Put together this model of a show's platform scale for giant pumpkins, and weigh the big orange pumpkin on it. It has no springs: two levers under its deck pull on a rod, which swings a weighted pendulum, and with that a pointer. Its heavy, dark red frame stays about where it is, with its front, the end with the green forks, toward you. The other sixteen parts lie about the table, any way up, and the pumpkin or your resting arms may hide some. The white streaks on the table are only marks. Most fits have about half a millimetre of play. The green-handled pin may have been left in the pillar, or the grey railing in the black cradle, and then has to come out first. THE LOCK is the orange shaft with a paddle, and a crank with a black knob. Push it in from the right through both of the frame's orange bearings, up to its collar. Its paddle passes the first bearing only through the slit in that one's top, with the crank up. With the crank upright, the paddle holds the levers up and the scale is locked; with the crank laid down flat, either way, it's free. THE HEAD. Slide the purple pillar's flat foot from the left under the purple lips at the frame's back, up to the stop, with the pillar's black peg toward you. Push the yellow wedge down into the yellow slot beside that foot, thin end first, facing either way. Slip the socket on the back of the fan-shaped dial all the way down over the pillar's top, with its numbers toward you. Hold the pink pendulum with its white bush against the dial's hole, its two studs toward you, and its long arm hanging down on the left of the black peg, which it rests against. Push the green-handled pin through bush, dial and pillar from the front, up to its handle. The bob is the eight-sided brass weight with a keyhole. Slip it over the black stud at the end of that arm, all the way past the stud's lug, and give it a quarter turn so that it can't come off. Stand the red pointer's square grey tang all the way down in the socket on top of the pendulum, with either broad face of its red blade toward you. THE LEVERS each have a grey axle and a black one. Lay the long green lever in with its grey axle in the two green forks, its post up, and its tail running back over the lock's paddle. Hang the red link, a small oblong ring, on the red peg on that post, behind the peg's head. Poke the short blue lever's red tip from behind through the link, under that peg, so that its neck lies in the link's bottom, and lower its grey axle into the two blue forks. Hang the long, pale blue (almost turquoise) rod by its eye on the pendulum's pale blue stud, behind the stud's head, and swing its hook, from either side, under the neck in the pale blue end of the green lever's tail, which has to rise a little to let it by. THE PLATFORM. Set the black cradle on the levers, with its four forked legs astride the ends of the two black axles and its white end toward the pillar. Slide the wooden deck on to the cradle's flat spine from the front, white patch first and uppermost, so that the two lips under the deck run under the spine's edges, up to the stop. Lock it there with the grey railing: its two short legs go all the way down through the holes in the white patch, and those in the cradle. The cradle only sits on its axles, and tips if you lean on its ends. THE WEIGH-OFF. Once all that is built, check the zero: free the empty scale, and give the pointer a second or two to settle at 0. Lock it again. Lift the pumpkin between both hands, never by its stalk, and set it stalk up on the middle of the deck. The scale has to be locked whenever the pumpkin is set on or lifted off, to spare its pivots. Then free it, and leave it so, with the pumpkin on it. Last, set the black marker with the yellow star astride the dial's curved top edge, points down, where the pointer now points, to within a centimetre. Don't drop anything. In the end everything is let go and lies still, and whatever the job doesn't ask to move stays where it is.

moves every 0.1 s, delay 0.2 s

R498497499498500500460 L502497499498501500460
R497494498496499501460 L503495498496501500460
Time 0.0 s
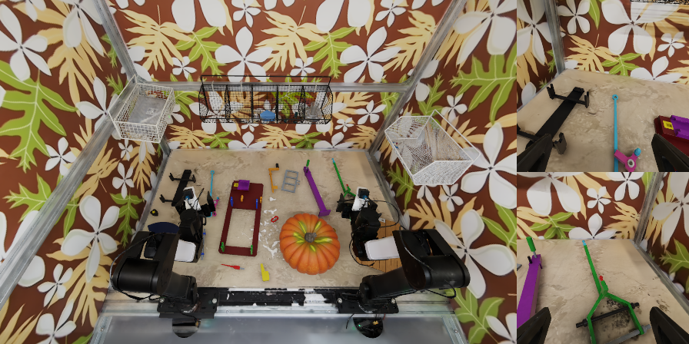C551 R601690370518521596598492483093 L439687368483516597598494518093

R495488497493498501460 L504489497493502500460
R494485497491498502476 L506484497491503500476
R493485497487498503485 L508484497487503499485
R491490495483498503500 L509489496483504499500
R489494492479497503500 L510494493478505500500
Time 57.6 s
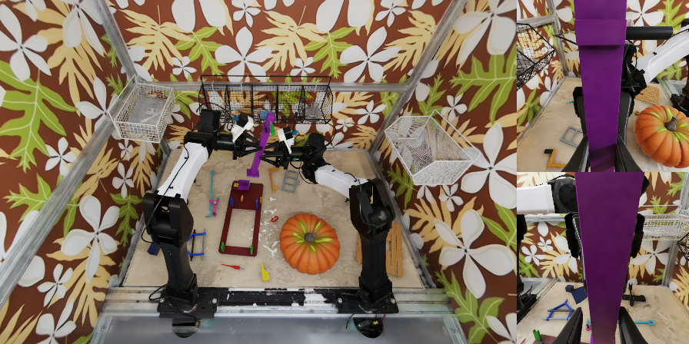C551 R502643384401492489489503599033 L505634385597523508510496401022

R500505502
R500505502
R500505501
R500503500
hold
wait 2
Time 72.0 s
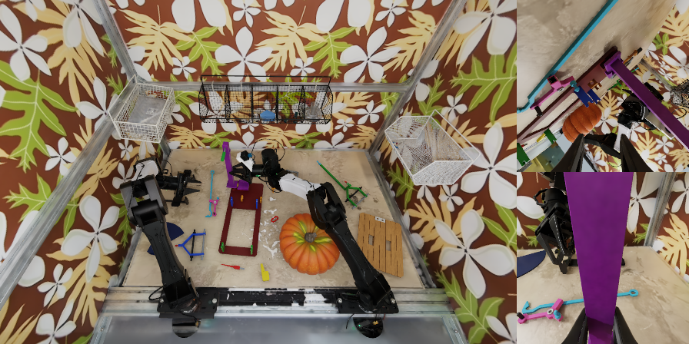C551 R470689401402515509508498600022 L439694383587546518520434572033

R508502501
R510502501
R512502501
R513502501498501498490
R512502502498501498490
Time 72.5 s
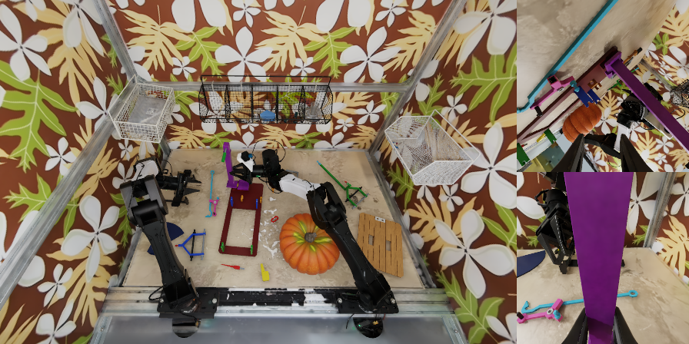C551 R471689400401514509509497600022 L439694383587546518520434572033

R509503502497501498490
R507503502
R506502501
R506502501
R506502501497500498490
R505502501
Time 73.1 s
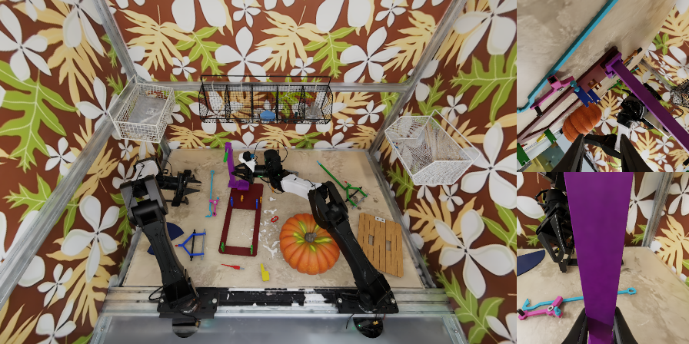C551 R472689401401514510509497600022 L439694383587546518520434572033

R504502501
R503502501
R502502500
hold
hold
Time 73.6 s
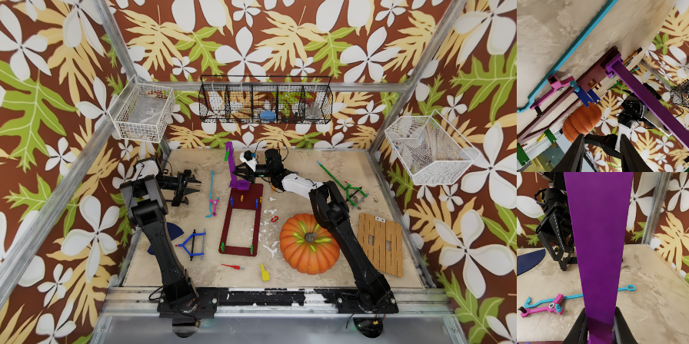C551 R473689401402516510510499600022 L439694383587546518520434572033

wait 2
R500501500500500500515
R500500500500500500515
R500500500500500500513
R498496499
R495494497
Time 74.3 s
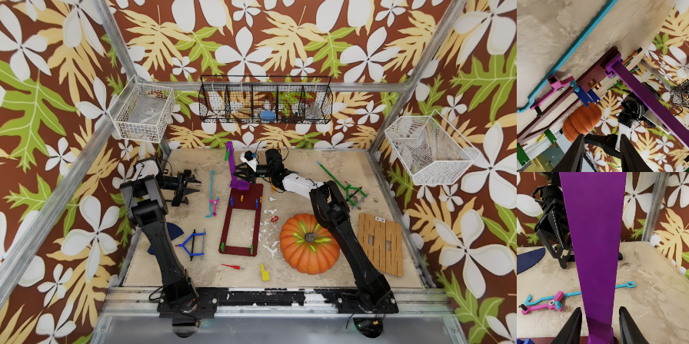C551 R475690402402517510511501599035 L439694383587546518520434572033

R495494497
R496494498
R498494500
R498495500
R498495500
R498495500
R498496500
R498497500
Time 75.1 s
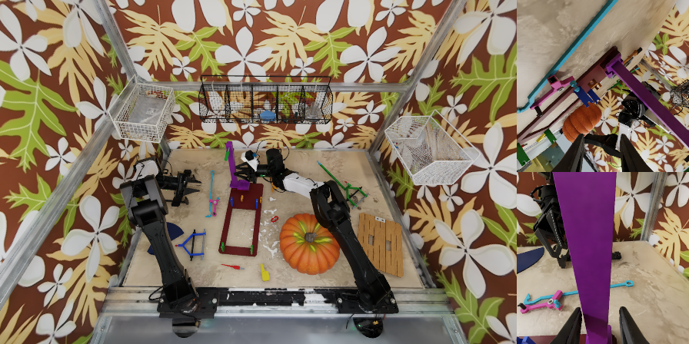C551 R475690402402517511511500599035 L439694383587546518520434572033

R498497500
R498497500
R499498500
R499498500
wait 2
R508499499 L502499500505502501466
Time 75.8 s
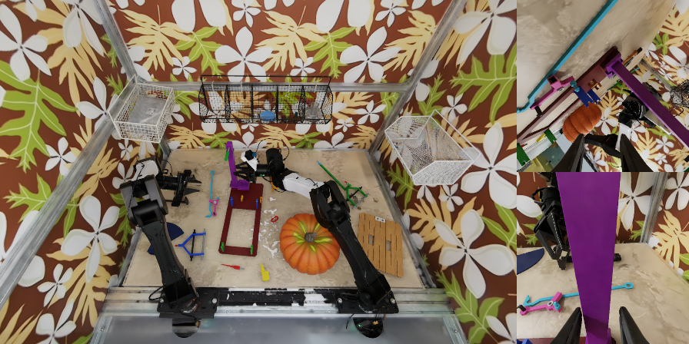C551 R474689402402516510511499599035 L439694383587546518520434572033

R517498499 L505499501509505501466
R529495499 L506498502515508502487
R537491498499500499500 L507496502520510503500
R544484505498505498500 L508496503522511503500
R547479508497509497500 L509496504523512503500
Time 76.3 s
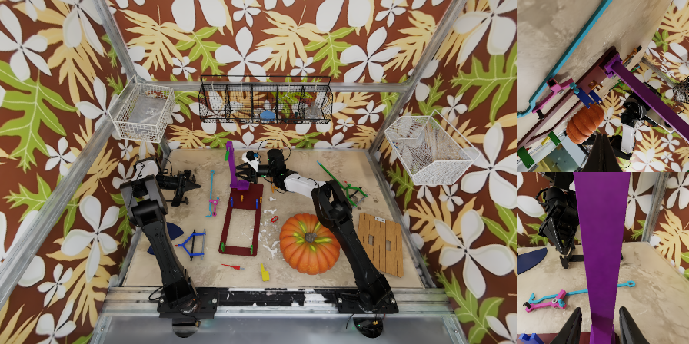C551 R479688400402517510510501599035 L439694383587546518524428566000

R541480507496510496500 L509495504521510502500
R538483507493511494500 L509495505521510502500
R539489509491513493500 L509495506521510501500
R540496510489513492500 L509496506521509501500
R543498511488514492500 L509496507521509501500
